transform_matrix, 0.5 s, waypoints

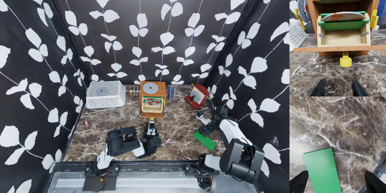R 235 -383 77, 29 0 -96, 51 -84 16, 95. L 261 4 80, 99 -3 -13, -4 -100 -3, 41. Camera -122 56 856, 64 -1 -77, -1 -100 1
right matrix: 0.807 0.515 0.289 0.235 0.539 -0.842 -0.005 -0.383 0.241 0.160 -0.957 0.077; gripper: 0.095
left matrix: 0.133 -0.038 0.990 0.261 -0.036 -0.999 -0.033 0.004 0.990 -0.031 -0.134 0.080; gripper: 0.041

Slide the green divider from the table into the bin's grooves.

right matrix: 0.734 0.679 0.005 0.181 0.679 -0.734 -0.002 -0.392 0.002 0.005 -1.000 0.078
left matrix: 0.126 -0.056 0.990 0.255 -0.006 -0.998 -0.056 -0.002 0.992 0.001 -0.126 0.093; gripper: 0.042
